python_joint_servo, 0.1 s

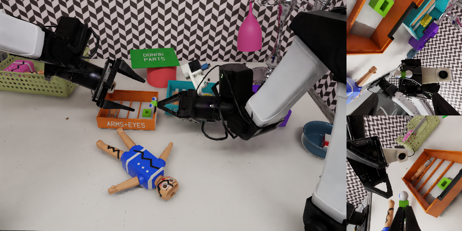R joints 24 104 34 56 -46 35, 325 -28 102, 32 93 -20, 60 -36 -72, 5. L joints -19 103 65 -19 56 -77, 335 41 128, 1 -89 -46, 63 -35 70, 68. Camera -157 -24 480, 76 -5 -65, -4 -100 3
right.servo_j([0.419, 1.822, 0.588, 0.974, -0.795, 0.619])
right.gripper.move(0.005)
left.servo_j([-0.336, 1.791, 1.143, -0.325, 0.982, -1.341])
left.gripper.move(0.068)

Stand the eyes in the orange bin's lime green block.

right.gripper.move(0.000)
left.servo_j([-0.373, 1.829, 1.138, -0.226, 0.953, -1.399])
left.gripper.move(0.067)
